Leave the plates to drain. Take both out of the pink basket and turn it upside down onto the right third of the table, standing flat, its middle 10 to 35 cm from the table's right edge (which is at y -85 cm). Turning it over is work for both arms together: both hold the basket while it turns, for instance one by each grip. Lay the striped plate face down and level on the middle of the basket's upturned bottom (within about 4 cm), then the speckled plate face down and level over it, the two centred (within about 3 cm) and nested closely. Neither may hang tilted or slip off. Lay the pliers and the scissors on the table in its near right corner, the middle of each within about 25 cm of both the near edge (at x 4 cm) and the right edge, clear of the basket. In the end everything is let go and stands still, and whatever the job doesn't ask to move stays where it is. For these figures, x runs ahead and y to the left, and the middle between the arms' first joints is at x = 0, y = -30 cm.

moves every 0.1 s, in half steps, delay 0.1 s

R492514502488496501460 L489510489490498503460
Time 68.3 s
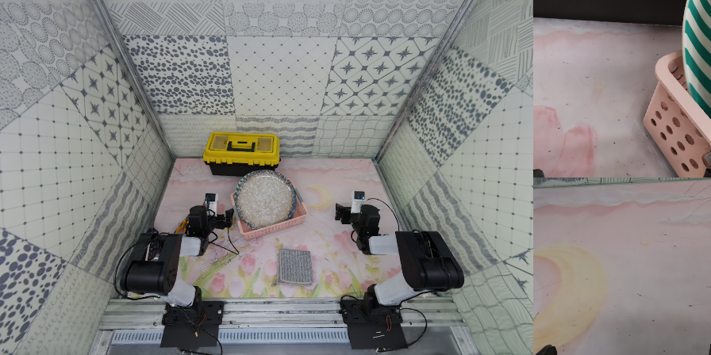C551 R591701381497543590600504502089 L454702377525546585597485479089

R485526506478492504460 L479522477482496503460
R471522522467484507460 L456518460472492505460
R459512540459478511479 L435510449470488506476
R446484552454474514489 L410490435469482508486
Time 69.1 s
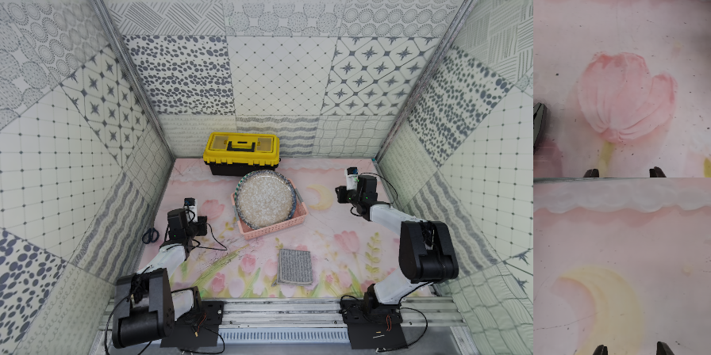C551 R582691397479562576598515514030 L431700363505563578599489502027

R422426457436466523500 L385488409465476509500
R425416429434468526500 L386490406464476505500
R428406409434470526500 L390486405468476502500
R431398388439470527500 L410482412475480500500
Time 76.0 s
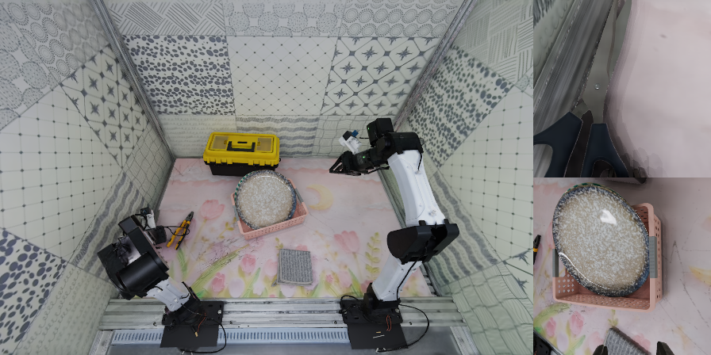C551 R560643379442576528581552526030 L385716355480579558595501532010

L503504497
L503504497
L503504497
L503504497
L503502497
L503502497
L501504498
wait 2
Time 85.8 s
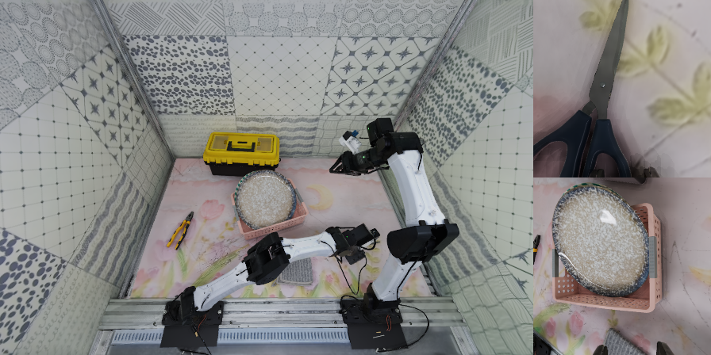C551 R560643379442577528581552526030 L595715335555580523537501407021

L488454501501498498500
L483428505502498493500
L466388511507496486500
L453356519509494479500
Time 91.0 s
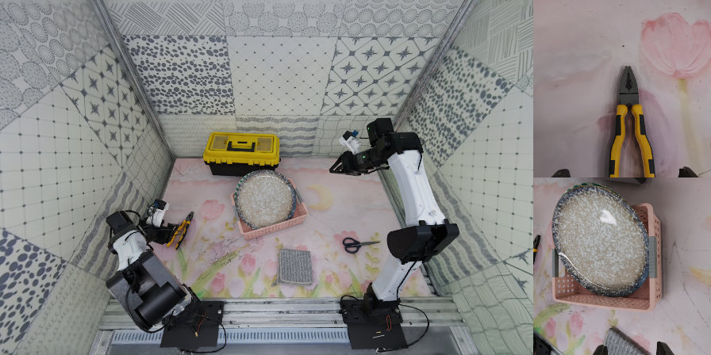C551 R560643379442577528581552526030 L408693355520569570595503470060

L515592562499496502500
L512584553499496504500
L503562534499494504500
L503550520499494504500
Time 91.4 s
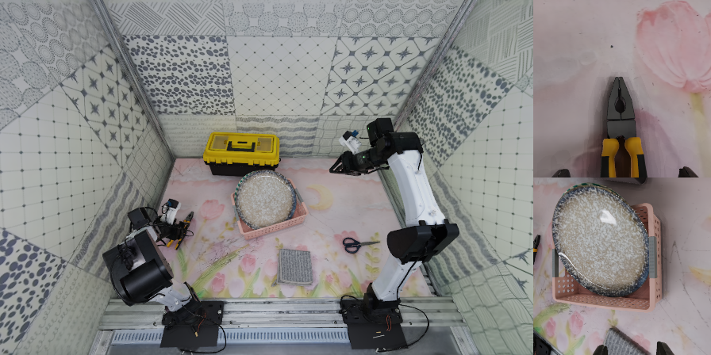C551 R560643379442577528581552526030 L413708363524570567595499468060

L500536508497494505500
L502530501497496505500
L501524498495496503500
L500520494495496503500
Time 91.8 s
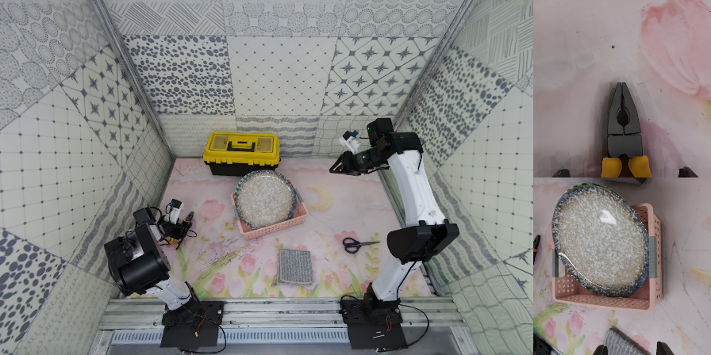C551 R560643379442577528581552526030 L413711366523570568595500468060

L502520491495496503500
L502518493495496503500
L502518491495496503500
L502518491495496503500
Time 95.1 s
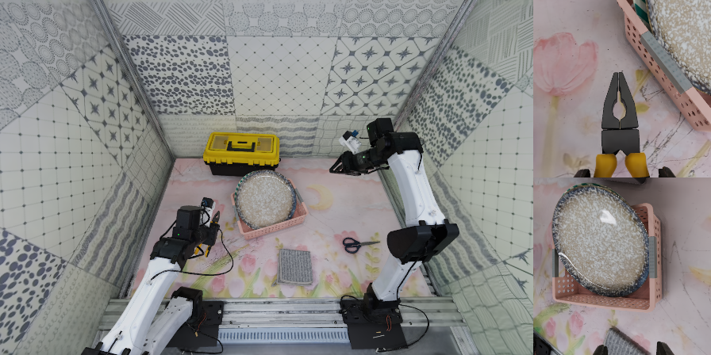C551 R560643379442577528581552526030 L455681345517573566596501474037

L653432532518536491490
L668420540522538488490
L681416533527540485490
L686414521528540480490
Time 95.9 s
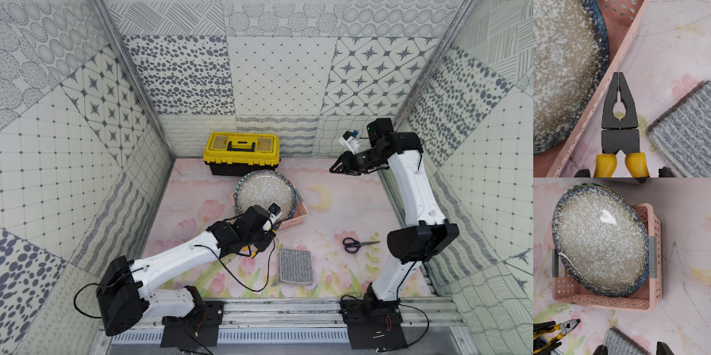C551 R560643379442577528581552526030 L510681339547576546569501428037

L702426506523534469490
L703432502521534470490
L702440490520534468490
L703448477518534468490
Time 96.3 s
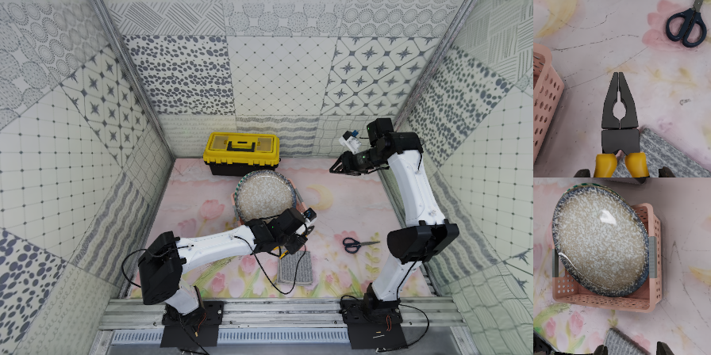C551 R560643379442577528581552526030 L538682336557573537555500416037

L696460466516534469490
L689468462515532471490
L680474469514528474490
L676478476510524477490
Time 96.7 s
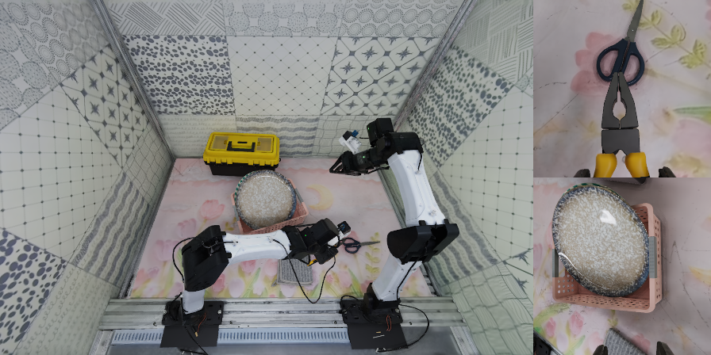C551 R560643379442577528581552526030 L565689328564572527539500408037

L672480491510518477490
L666486501509514479490
L650496503509510479490
L635504503507510481490
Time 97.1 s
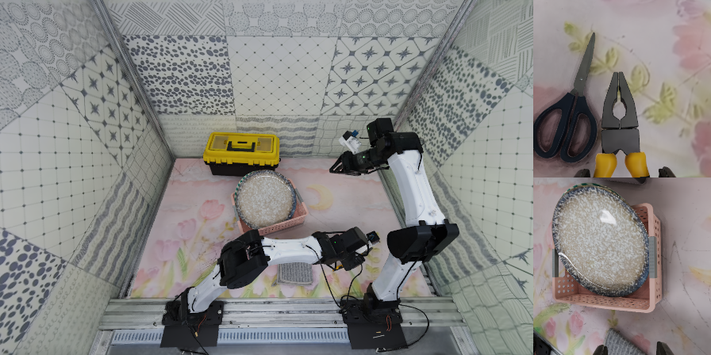C551 R560643379442577528581552526030 L590696325569569522530500405037

L608510500507508481490
L591510500507508481490
L565504501506506484490
L551494505506504484490
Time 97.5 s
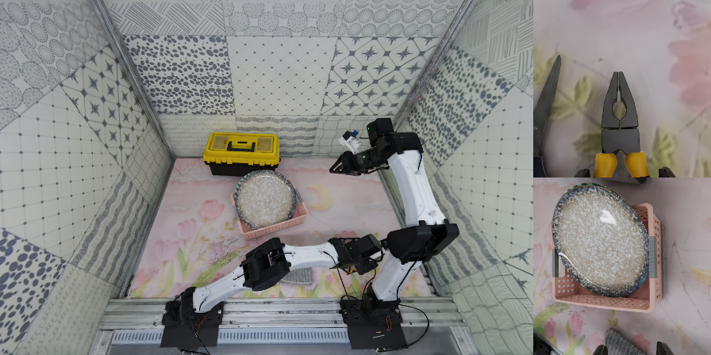C551 R560643379442577528581552526030 L604709324570569520528500404037

L535484505505504488490
L528480503505504488490
L521480503504504491490
L517488502504502493490
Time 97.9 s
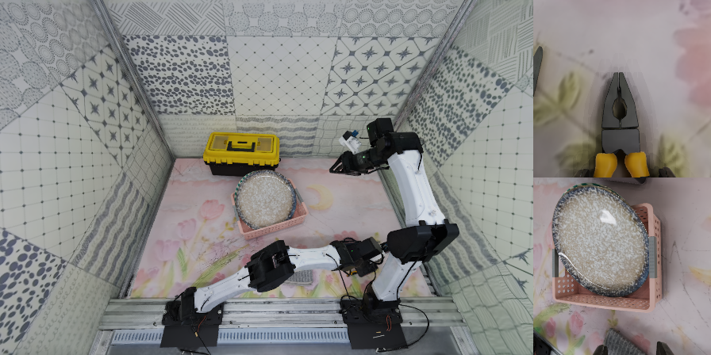C551 R560643379442577528581552526030 L606714324569570520527500404037

L517488502504502493490
L517488502504502493490
L517488502504502493490
L517488502504502493490
L517486502504502493490
L515488502502502493490
L511488501503502495490
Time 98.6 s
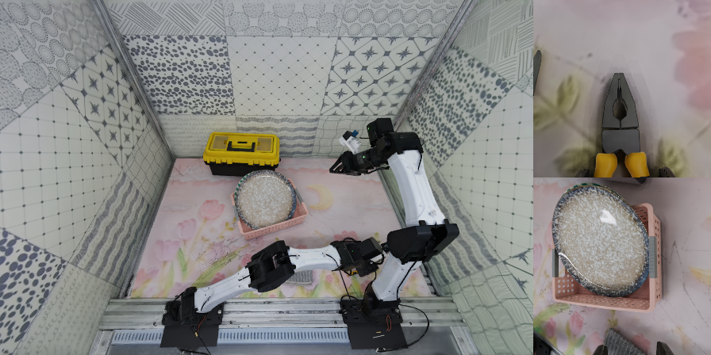C551 R560643379442577528581552526030 L607714324569569520527501404037

L509488502
L507488502
L505490503
L502490501
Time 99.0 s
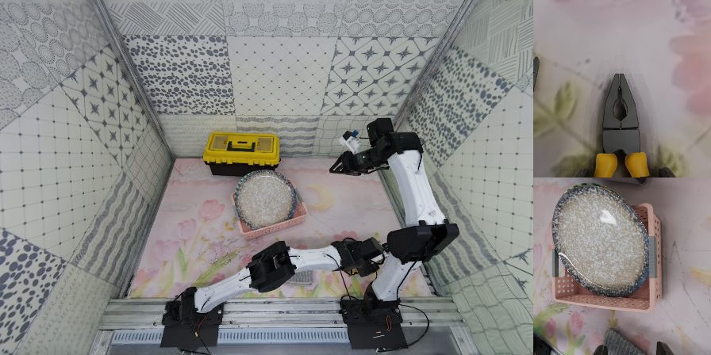C551 R560643379442577528581552526030 L608714324570568520526501403037

L502490501
L502490501
L502490501
L502490501
L502490501
L502490501
L502492501
L502492501
L502492501
L502492501
L501492502
L501494502
L501494502
L500496500
L500496500
L500496500
L500496500
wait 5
L500496500500500500519
L500496500500500500519
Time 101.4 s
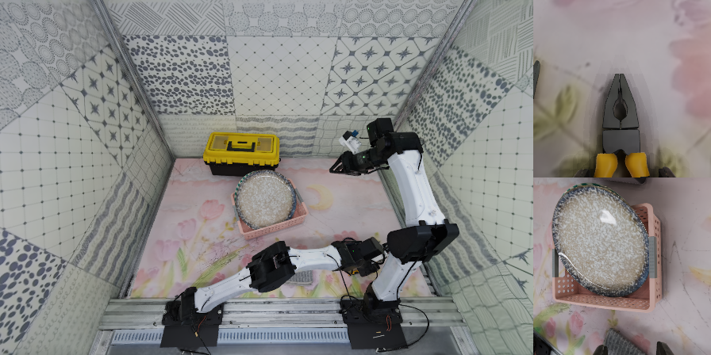C551 R560643379442577528581552526030 L608713324571568520526501403037

L496488499500500500518
L484492496498500507500
L466476497496500509500
L452454498497498511500
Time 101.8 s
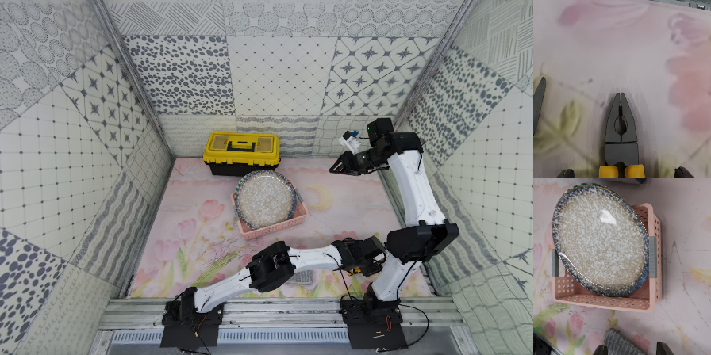C551 R560643379442577528581552526030 L610710324573565520526501403055

L418428503497496511500
L395418509497494513500
L357434515494492518500
L336450521493492519500
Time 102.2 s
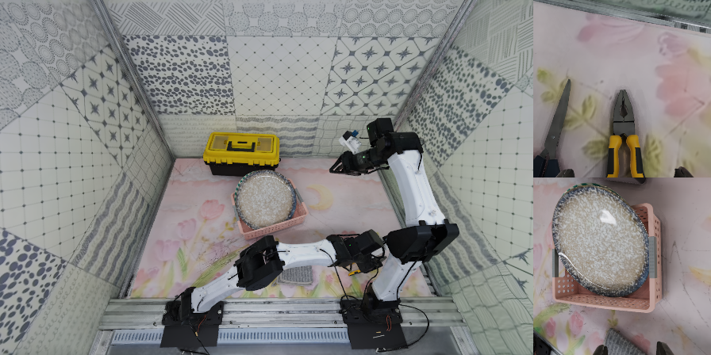C551 R560643379442577528581552526030 L601693323574564521526501404055

L317482536488488524500
L318498548483488523500
L331508564477486523500
L333518572471484522500
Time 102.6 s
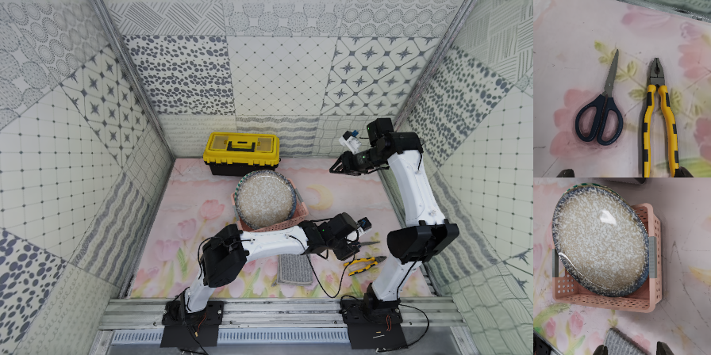C551 R560643379442577528581552526030 L576680331571566525534499406055

L334518577468482521500
L332520576464480520500
L329516564463480516500
L326514553460480513500
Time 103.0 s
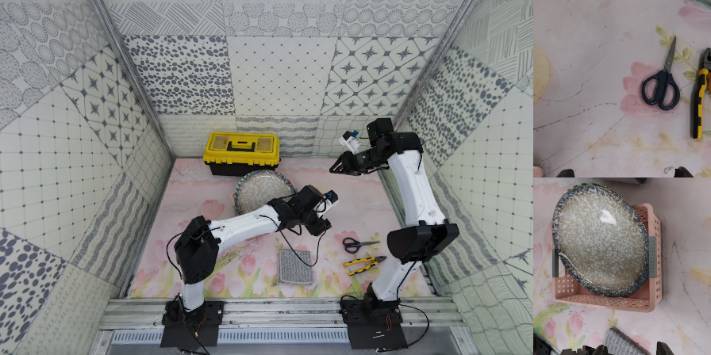C551 R560643379442577528581552526030 L556675348568568528545491411055

L320518530456482512500
L318520516453484510500
L324532506447492512500
L331542504443496511500
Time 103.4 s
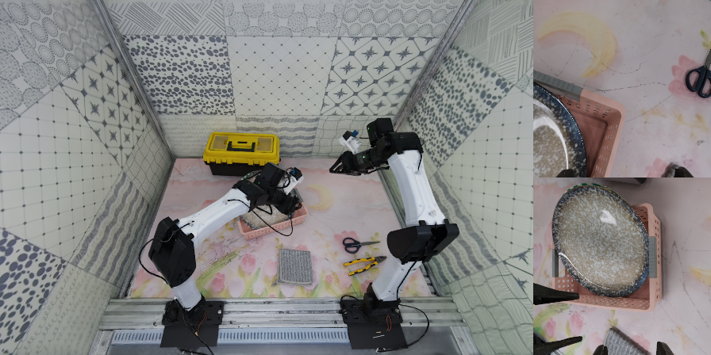C551 R560643379442577528581552526030 L526667365565570531559479422055

L342552511436504509500
L354548520433508503500
L360556533432510493500
L360568533430508486500
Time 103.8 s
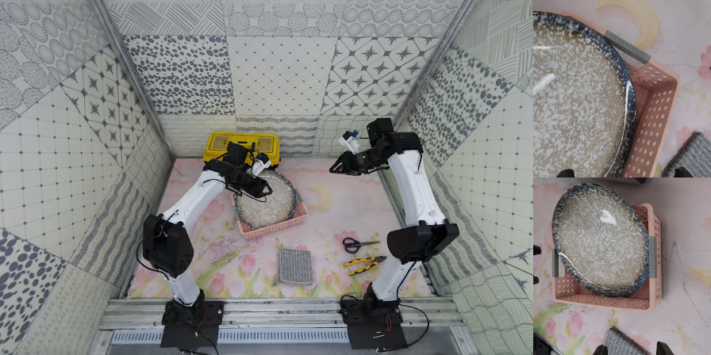C551 R560643379442577528581552526030 L500666378563574524565467431055

L366574523437504480500
L375570521444500476500
L402570505455500477500
L425568499461500479500
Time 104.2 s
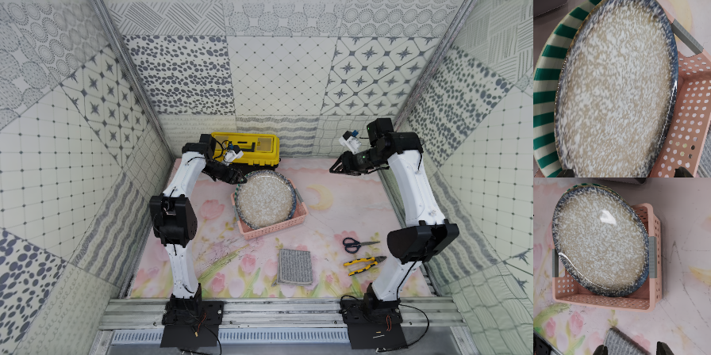C551 R560643379442577528581552526030 L475673393567573515565453441055

L460564482464502483500
L481556474467502486500
L501544465470504487500
L505536464470504489500
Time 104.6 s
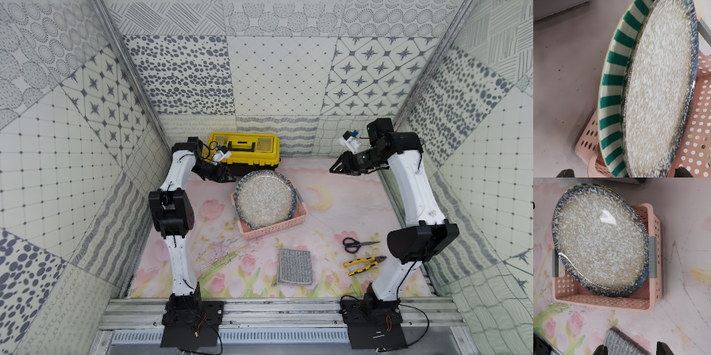C551 R560643379442577528581552526030 L465678397569571514564448443055

L509534464470504489500
L509534464470502489500
L509536464470502489500
L509536464468502490500
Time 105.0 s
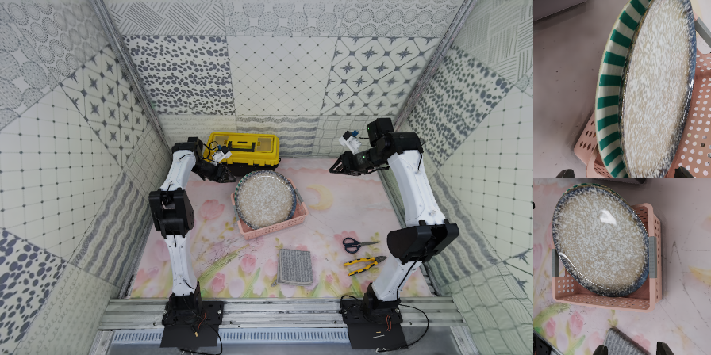C551 R560643379442577528581552526030 L466678397570570513563448442055

L505534465471500491500
L502526470476500494500
L500508477485500498500
L498500486491500498500
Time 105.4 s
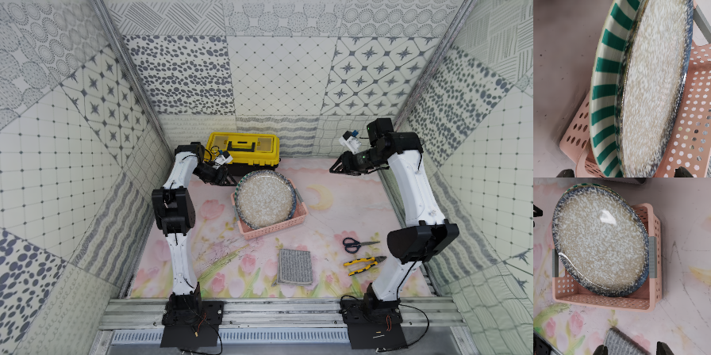C551 R560643379442577528581552526030 L467683394572569506561441447055

L498500492
hold
hold
hold
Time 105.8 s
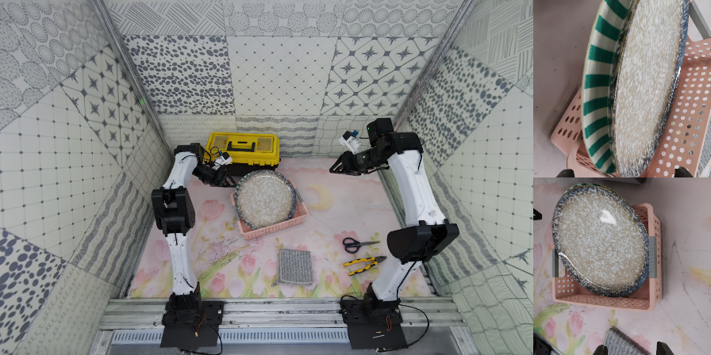C551 R560643379442577528581552526030 L467683392573568503560438450055

hold
L503504505502500501475
L506508509503500503475
L516516514503500503487
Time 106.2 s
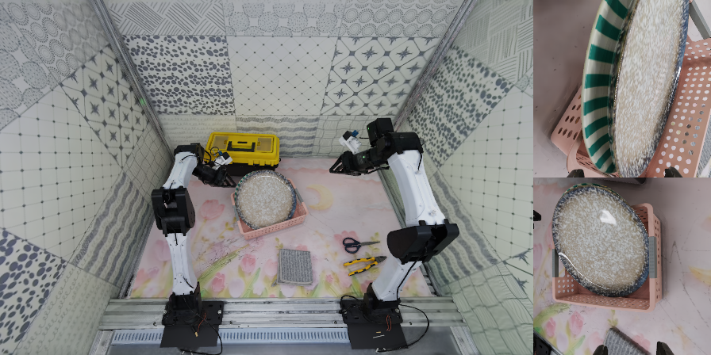C551 R560643379442577528581552526030 L467683392573568503560438450044

L525522516
L533532516503500503500
L543538513
L542540511
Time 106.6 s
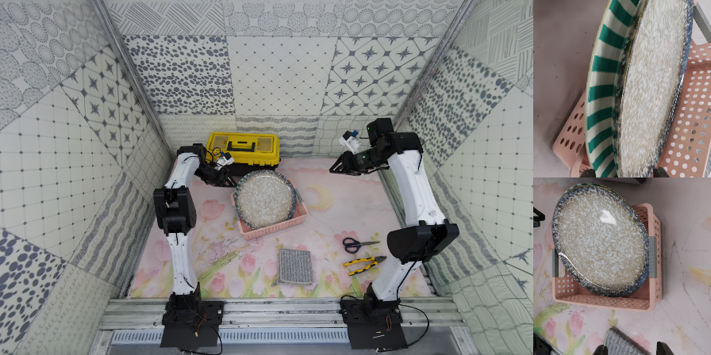C551 R560643379442577528581552526030 L469686394573568503560438449031

L540534510503500505500
L532528510
L527522507503500505500
L520516505
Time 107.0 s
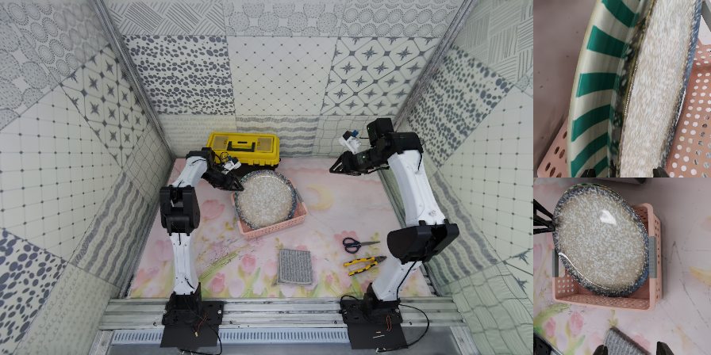C551 R560643379442577528581552526030 L475691393573568501559437449031

L513512503
L509508504
L503506505503498505500
L502504508505498509500
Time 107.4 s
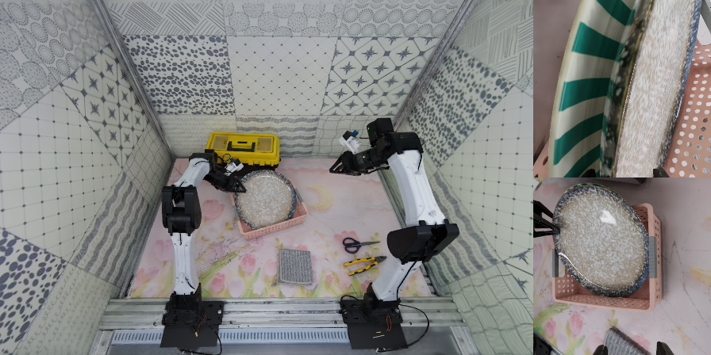C551 R560643379442577528581552526030 L477693392574567500558436450031

L502504508505498509500
L500504508505498509500
L500504508506500509500
L500504508506500509500
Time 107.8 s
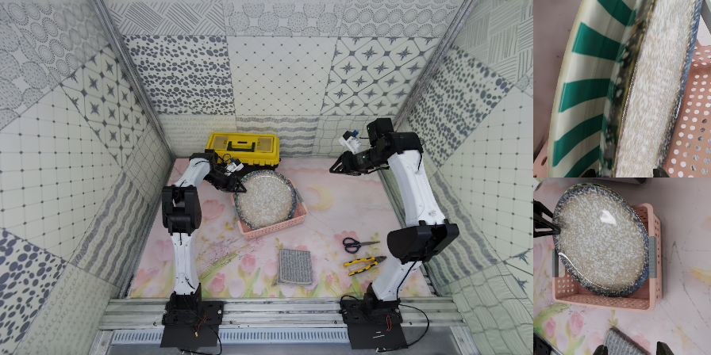C551 R560643379442577528581552526030 L478693392574567500558435451031

L498502507506500509500
L496502507506500507500
L494502508505500505500
L494502508
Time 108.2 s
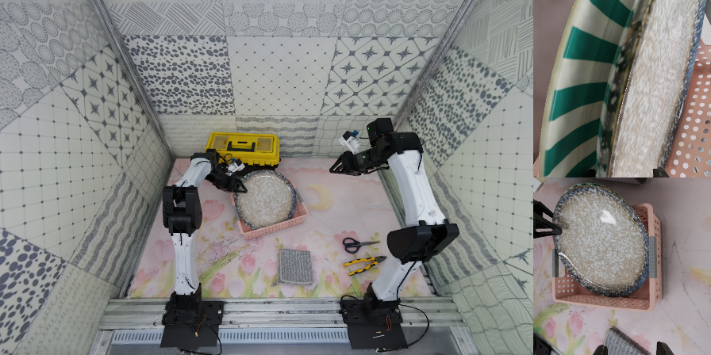C551 R560643379442577528581552526030 L478693392572569500560437450031

L496500507
L496500507
L498500507504500501470
L498500507504500501470
L503494497499500496488
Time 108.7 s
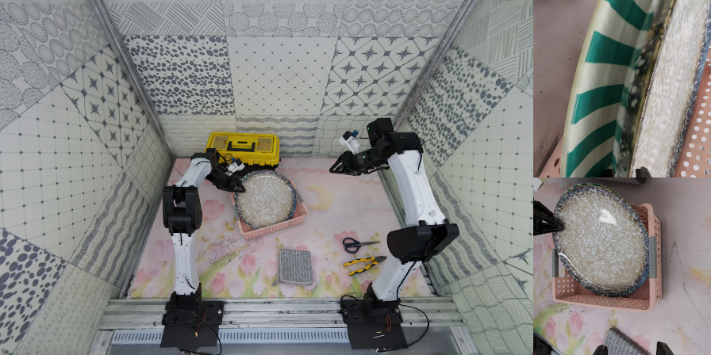C551 R560643379442577528581552526030 L477694394570572502562441449011

L505492495498500494492
L507492494498500494492
L507492494498502494491
L505492495
L505492497
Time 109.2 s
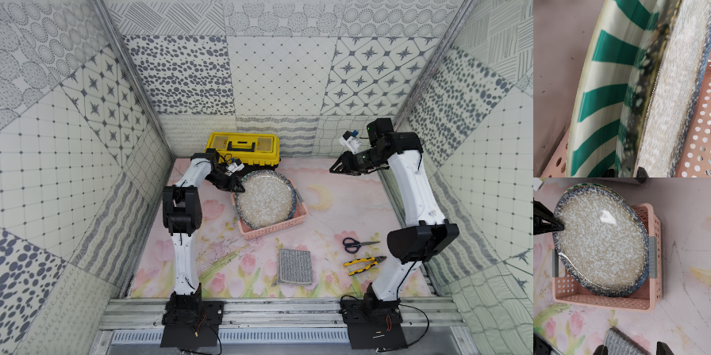C551 R560643379442577528581552526030 L477694394570571502562440449010

L505492497
L505492497
L505492497
L505492497
L505492497
L503492497
L504492499
L504492499
L505492497
L504492499
L504494499
L504496499
hold
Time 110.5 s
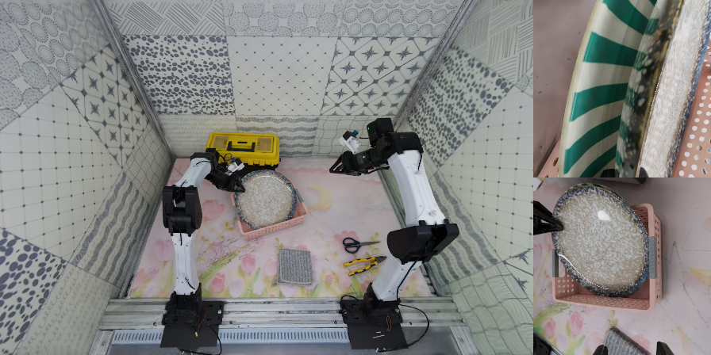C551 R560643379442577528581552526030 L477694394571571501561440449010

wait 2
L509476495498498492492
L516452490496498485492
L521418486494498479492
L526386483493498473492
L524362489494492469492
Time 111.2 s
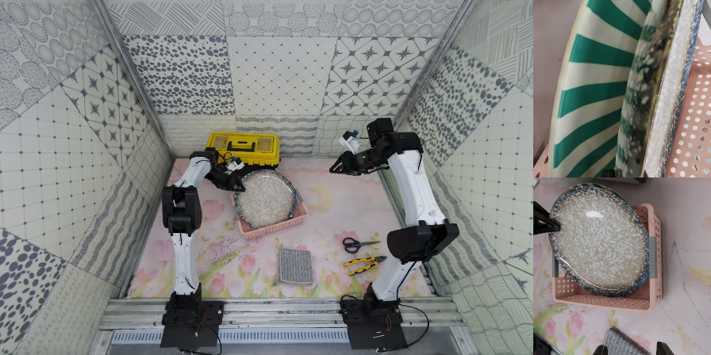C551 R560643379442577528581552526030 L478690393572569500560438449009

L526344495492486463492
L519340493486474454492
L514338490477464446492
L488346487469450440492
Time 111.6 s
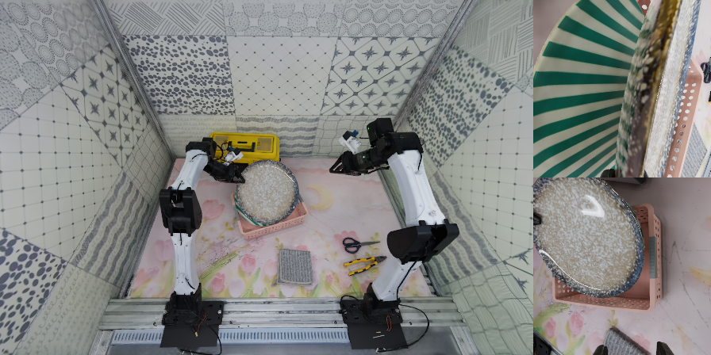C551 R560643379442577528581552526030 L479677394576565503558435452009

L464338483471442439492
L436340478481434443492
L420348480490430447492
L401370479504426453492
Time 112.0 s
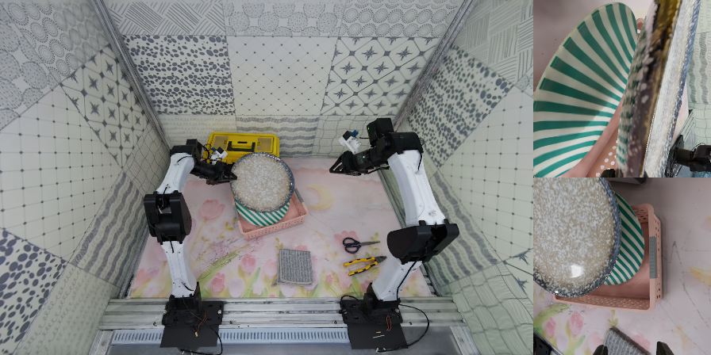C551 R560643379442577528581552526030 L469670391581557516559421485009

L387394479512422461492
L380414470522418467492
L377426467530416473492
L380434460538416480492
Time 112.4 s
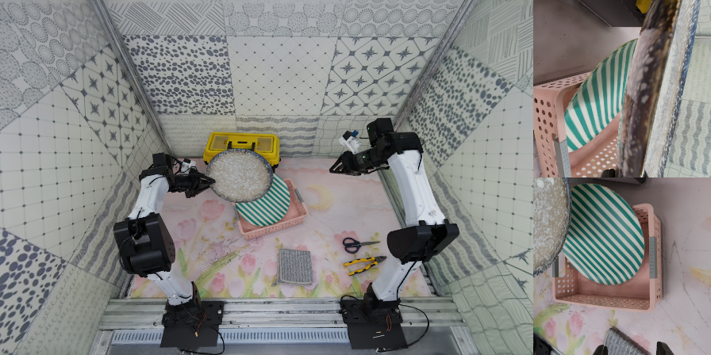C551 R560643379442577528581552526030 L448667382572552546550415518009

L380440460546416486492
L383454473552420494492
L387464487556424502492
L393476512559432511492
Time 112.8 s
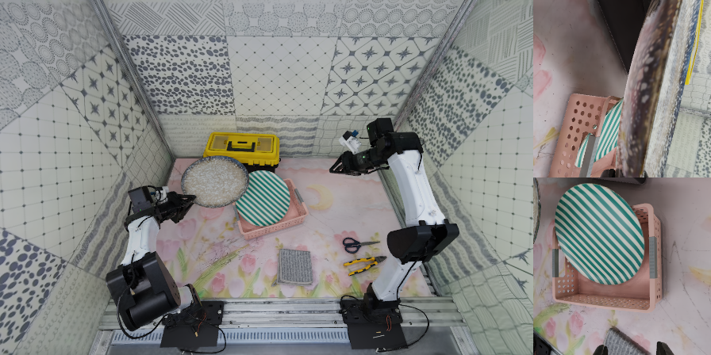C551 R560643379442577528581552526030 L431675368550546574529411536009

L396480530559438519492
L406486542561446525492
L411494547562452529492
L422510542555458527492
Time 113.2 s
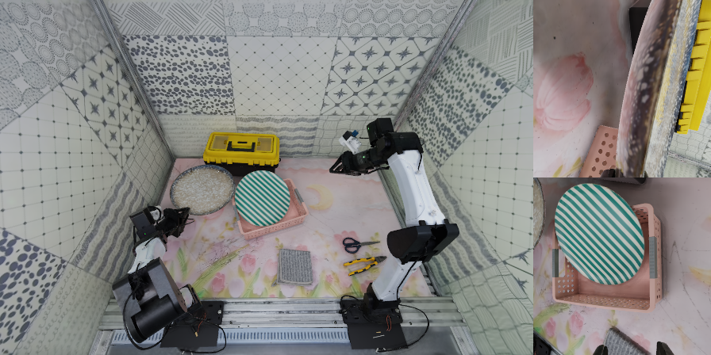C551 R560643379442577528581552526030 L423688365532545584517411542009

L430530531550460524492
L441540520541464520492
L450540513534468520492
L452548507520468522492
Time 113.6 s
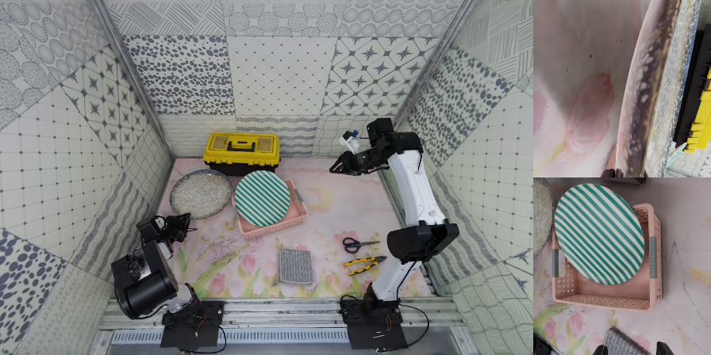C551 R560643379442577528581552526030 L421700365528541587509409540009

L457556495503468520492
L454544490494468522491
L462530489494474522492
L468498502504480515492
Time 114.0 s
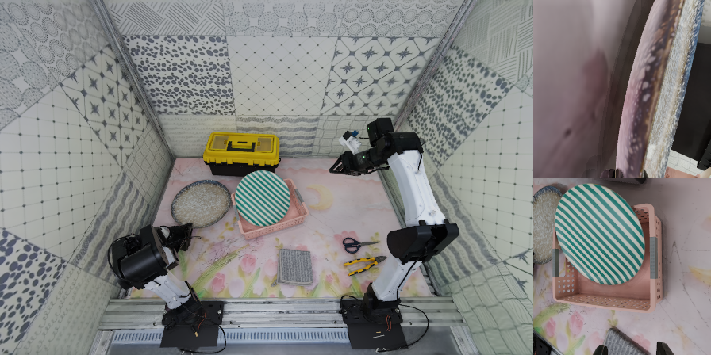C551 R560643379442577528581552526030 L420714362521547586506412547009

L470506496499476511492
L470506498498476509492
L470504498498476507492
L470504498500476506492
